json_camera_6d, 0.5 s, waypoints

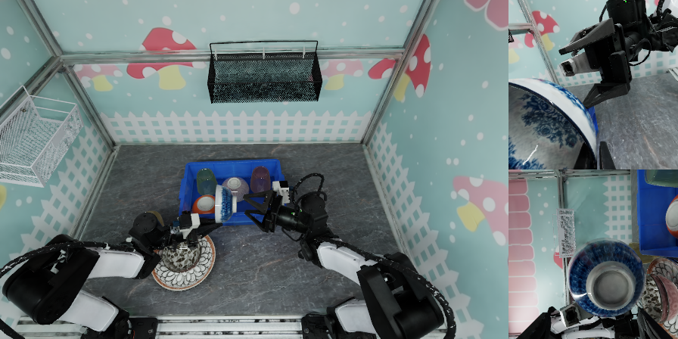R -15 103 764, -94 -26 24, 1 66 75, 75. L -105 153 768, 96 -22 14, 26 89 -37, 5. Camera 884, 0 -64 -77
{"right": {"position": [-0.015, 0.103, 0.764], "rotation": [0.350, -0.708, 0.613, 0.009, 0.657, 0.754], "gripper": 0.075}, "left": {"position": [-0.105, 0.153, 0.768], "rotation": [0.044, -0.398, -0.916, 0.263, 0.890, -0.374], "gripper": 0.005}}

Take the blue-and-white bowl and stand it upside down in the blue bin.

{"right": {"position": [-0.014, 0.103, 0.761], "rotation": [0.364, -0.721, 0.589, -0.004, 0.631, 0.775], "gripper": 0.076}, "left": {"position": [-0.108, 0.145, 0.753], "rotation": [0.005, -0.319, -0.948, 0.274, 0.912, -0.305], "gripper": 0.000}}
